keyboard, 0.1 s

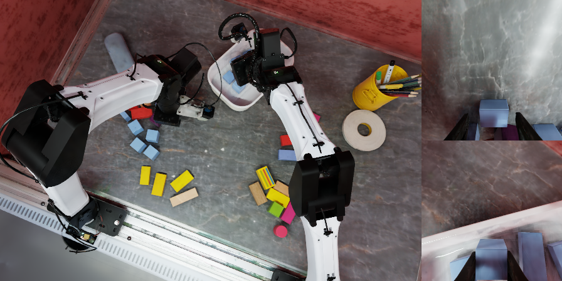R 91 743 403, -33 75 57, 87 1 49, 29. L -96 761 250, 0 100 -1, -18 -1 -98, 49. Camera 786, 1 97 22, 100 -1 0

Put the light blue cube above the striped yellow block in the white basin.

R> s1 z13 L> x30
